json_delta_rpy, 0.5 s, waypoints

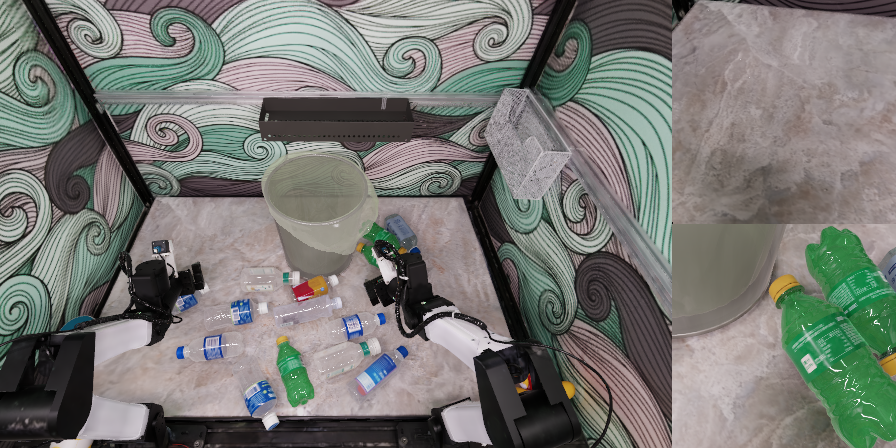R 360 -201 113, 77 22 -60, 41 -89 19, 94. L 384 335 112, 88 15 -46, 16 -99 -1, 94. Camera -128 -64 881, 65 -1 -76, -1 -100 1

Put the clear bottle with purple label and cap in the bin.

{"right": {"position": {"x": -56.3, "y": 121.0, "z": 14.5}, "rotation": {"roll": -20.8, "pitch": 23.1, "yaw": 29.0}, "grip": 0.89}}
